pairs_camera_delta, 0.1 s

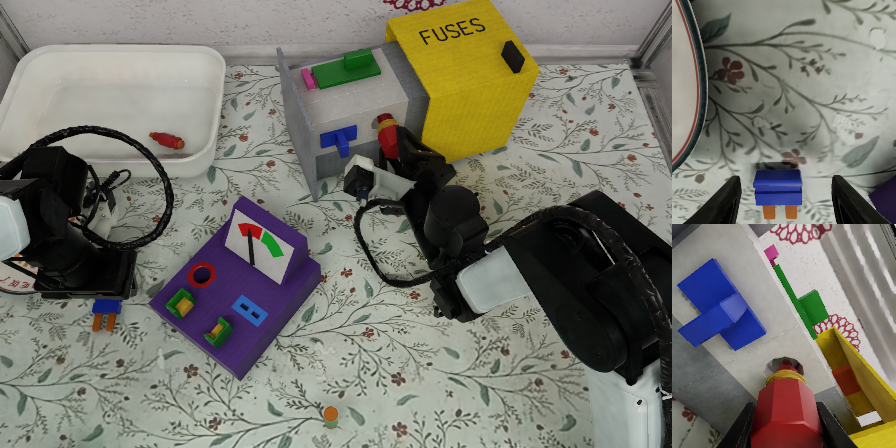R 86 -114 752, -32 -83 46, 49 -56 -67, 38. L -319 90 725, 0 43 90, 100 0 0, 61. Camera 708, 0 -49 -87

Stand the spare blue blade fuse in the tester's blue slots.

R: position x=-3 y=-5 z=+2 rotation rx=-0.4 ry=+0.1 rz=-0.4 grip=-38 | L: position x=-1 y=+8 z=-11 rotation rx=-14.8 ry=-0.3 rz=-0.4 grip=+1
